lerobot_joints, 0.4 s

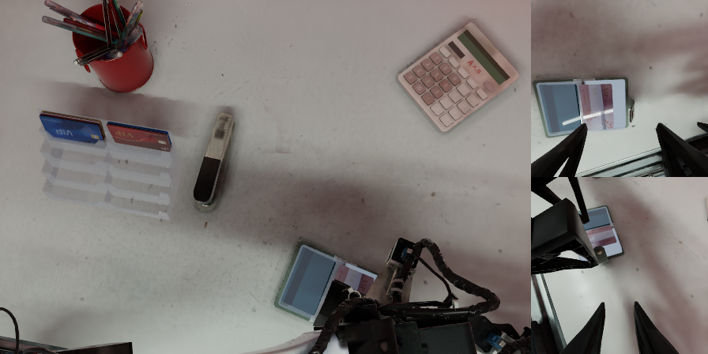R joints -25 55 23 -53 -40 -83, 164 -258 69, 35 56 -75, 86 -51 2, 37. L joints -73 126 102 -53 -10 -58, 173 -141 66, 23 -15 -96, -24 -97 9, 85. Camera 158 -5 817, 23 6 -97, 18 -98 -1
{"right_j1.pos": -25.1, "right_j2.pos": 54.5, "right_j3.pos": 23.4, "right_j4.pos": -52.8, "right_j5.pos": -40.4, "right_j6.pos": -82.8, "right_grip.pos": 41, "left_j1.pos": -72.7, "left_j2.pos": 125.6, "left_j3.pos": 101.6, "left_j4.pos": -53.0, "left_j5.pos": -10.3, "left_j6.pos": -57.6, "left_grip.pos": 95}

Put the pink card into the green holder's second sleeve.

{"right_j1.pos": -25.7, "right_j2.pos": 54.8, "right_j3.pos": 22.6, "right_j4.pos": -53.6, "right_j5.pos": -40.7, "right_j6.pos": -82.9, "right_grip.pos": 42, "left_j1.pos": -72.3, "left_j2.pos": 125.8, "left_j3.pos": 101.3, "left_j4.pos": -59.1, "left_j5.pos": -12.6, "left_j6.pos": -58.9, "left_grip.pos": 95}
